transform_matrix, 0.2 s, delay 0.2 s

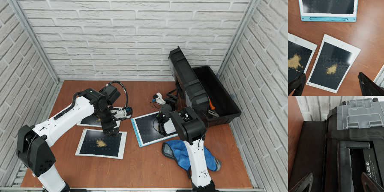R 511 -247 126, 84 -53 10, -2 15 99, 80. L 281 93 159, 5 -17 -98, -95 -31 1, 89. Camera -122 -52 885, 63 0 -77, 0 -100 1
right matrix: 0.535 -0.025 0.844 0.511 0.838 0.146 -0.526 -0.247 -0.110 0.989 0.099 0.126; gripper: 0.080
left matrix: 0.309 -0.950 0.052 0.281 -0.934 -0.314 -0.174 0.093 0.181 0.005 -0.983 0.159; gripper: 0.089

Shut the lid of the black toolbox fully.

right matrix: 0.495 -0.041 0.868 0.536 0.844 0.260 -0.469 -0.267 -0.206 0.965 0.163 0.132
left matrix: 0.307 -0.950 0.051 0.281 -0.934 -0.312 -0.174 0.093 0.181 0.005 -0.983 0.159; gripper: 0.090
